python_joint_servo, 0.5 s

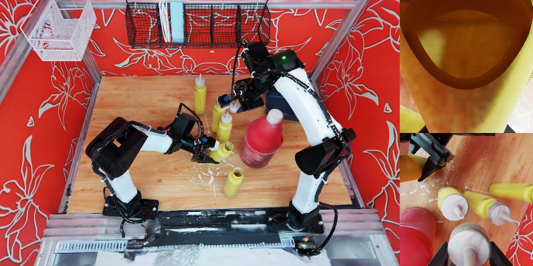R joints 32 111 126 -86 -12 -87, 325 -57 263, 14 35 -92, 84 46 30, 42. L joints -33 98 38 14 59 48, 205 -7 91, -17 -92 -36, -97 22 -12, 50. Camera -165 44 871, 51 3 -86, 8 -100 1
right.servo_j([0.560, 1.933, 2.202, -1.507, -0.217, -1.517])
right.gripper.move(0.042)
left.servo_j([-0.576, 1.704, 0.667, 0.247, 1.028, 0.836])
left.gripper.move(0.050)

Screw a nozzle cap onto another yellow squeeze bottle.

right.servo_j([0.662, 1.717, 1.963, -1.534, -0.267, -1.789])
right.gripper.move(0.038)
left.servo_j([-0.574, 1.706, 0.668, 0.250, 1.040, 0.841])
left.gripper.move(0.045)
